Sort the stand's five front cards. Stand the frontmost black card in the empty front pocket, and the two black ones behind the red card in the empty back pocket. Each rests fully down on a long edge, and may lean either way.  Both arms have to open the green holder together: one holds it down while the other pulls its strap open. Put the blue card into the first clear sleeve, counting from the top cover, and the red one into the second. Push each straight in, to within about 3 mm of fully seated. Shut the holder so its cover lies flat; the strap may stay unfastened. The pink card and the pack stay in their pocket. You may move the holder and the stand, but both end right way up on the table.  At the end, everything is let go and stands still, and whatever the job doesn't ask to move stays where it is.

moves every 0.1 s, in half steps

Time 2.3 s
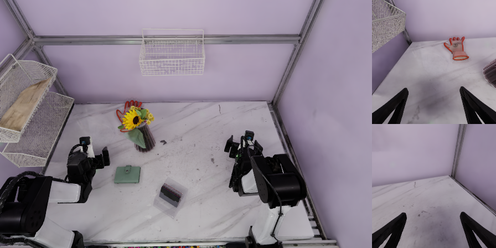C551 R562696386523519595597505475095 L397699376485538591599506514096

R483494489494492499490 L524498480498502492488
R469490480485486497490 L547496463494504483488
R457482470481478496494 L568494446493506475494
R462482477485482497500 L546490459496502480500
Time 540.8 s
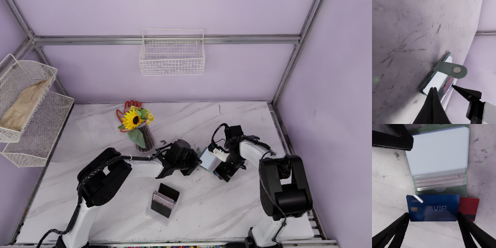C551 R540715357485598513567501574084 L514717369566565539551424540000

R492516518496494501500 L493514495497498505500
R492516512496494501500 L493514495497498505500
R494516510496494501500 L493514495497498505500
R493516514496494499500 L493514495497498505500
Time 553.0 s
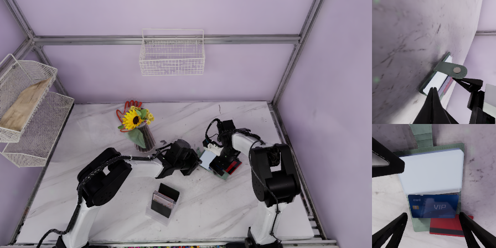C551 R536717364487599510565501576091 L514717369566565539551424540000

R500508492 L493514495497498505500
R503510493 L493514495497498505500
R503510493 L493514495497498505500
R503508493 L493514495497498505500
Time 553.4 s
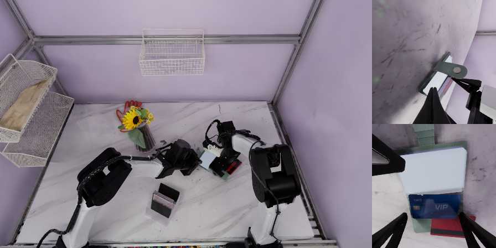C551 R536718363487599510566501576092 L514717369566565539551424540000

R501504496 L493514495497498505500
L493514495497498505500
L493514495497498505500
L493514495497498505500
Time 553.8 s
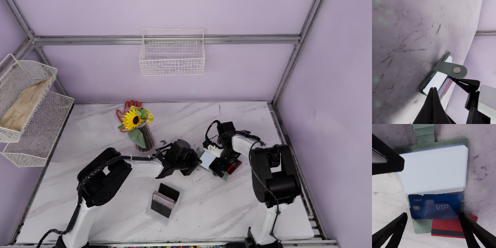C551 R536719363487599511566501575092 L514717369566565539551424540000

L493514495497498505500
L493514495497498505500
L493514495497498505500
L493514495497498505500
L493514495497498505500
L493514495497498505500
R503500503 L493514495497498505500
R506500507 L493514495497498505500
R506500507 L493514495497498505500
R503500505 L493514495497498505500
R501502506 L493514495497498505500
R501506506 L493514495497498505500
R501506506 L493514495497498505500
R501506506 L493514495497498505500
R501506506 L493514495497498505500
R501506506 L493514495497498505500
R501506506 L493514495497498505500
R501506506 L493514495497498505500
R501504506 L493514495497498505500
R501506504 L493514495497498505500
R501504504 L493514495497498505500
R501502504 L493514495497498505500
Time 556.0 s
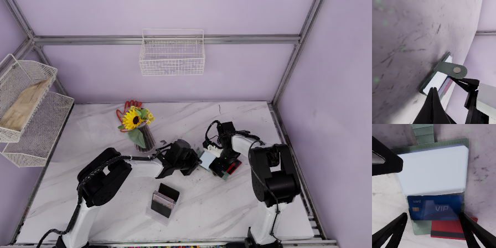C551 R536719363487599510566501575092 L514717369566565539551424540000

L493514495497498505500
L493514495497498505500
L493514495497498505500
L492514493497498505500
L493514495497498505500
L493514495497498505500
L492514493497498505500
L493514495497498505500
L493516495497498505500
L493514495497498505500
R500502498 L493514495497498505500
R502504498 L493514495497498505500
R501506496 L493514495497498505500
R501508496 L493514495497498505500
R501508496 L493514495497498505500
R501508496 L493514495497498505500
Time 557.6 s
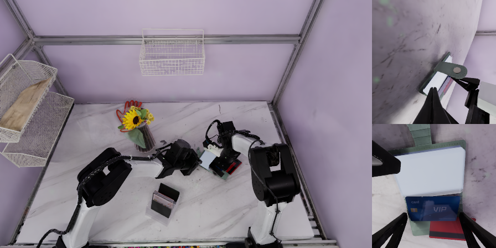C551 R536719364487599511566500575092 L514717369566565539551424540000

R501508496 L493514495497498505500
R501508494 L493514495497498505500
R501506494 L493514495497498505500
R500506492 L493514495497498505500
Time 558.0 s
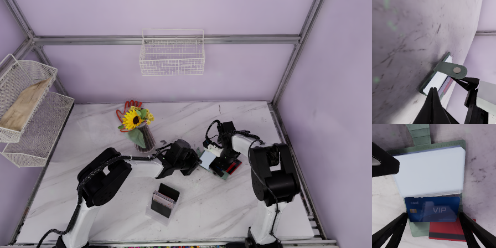C551 R536720364487599511566500575092 L514717369566565539551424540000

R501504494 L493514495497498505500
R499502496 L493514495497498505500
L493514495497498505500
L493514495497498505500
L493514495497498505500
L492514493497498505500
L493514495497498505500
R500500498500500500495 L493514495497498505500
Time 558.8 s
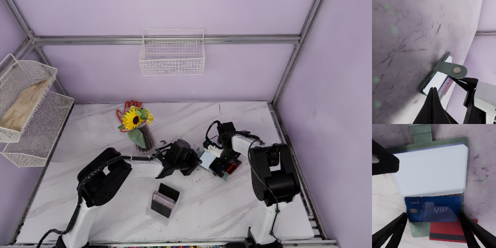C551 R536720363487599511566501575091 L514717369566565539551424540000

R500500498500500500495 L493514495497498505500
R500500498500500500494 L493514495497498505500
R500500498500500500494 L493514495497498505500
R500500498500500500494 L493514495497498505500
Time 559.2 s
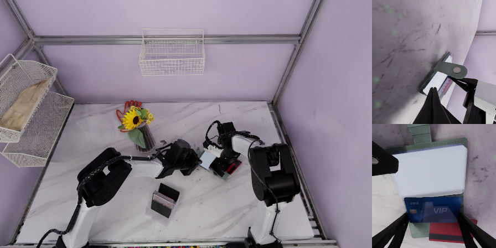C551 R536720364487598511566500575085 L514717369566565539551424540000

R500500498500500500495 L493514495497498505500
R500500498500500500495 L493514495497498505500
R500500498500500500495 L492514493497498505500
R500500498500500500507 L493514495497498505500
L493514495497498505500
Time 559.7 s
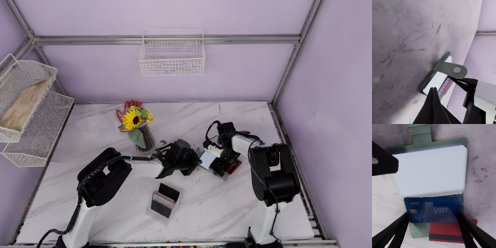C551 R536720364487598511566500575085 L514717369566565539551424540000

L493514495497498505500
L493514495497498505500
L493514495497498505500
L493514495497498505500
L493514495497498505500
L493514495497498505500
L493514495497498505500
L493514495497498505500
L493514495497498505500
L493514495497498505500
L493514495497498505500
R500498500495500495500 L493514495497498505500
R500496500488500490500 L493514495497498505500
R502494500483502485500 L493514495497498505500
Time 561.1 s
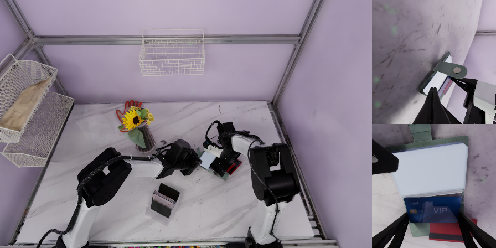C551 R536720363488599509566501575085 L514717369566565539551424540000

R500492502480502484500 L493514495497498505500
R504492501487504486500 L493514495497498505500
R509494502492504491500 L492514493497498505500
R509496504497504495500 L493514495497498505500
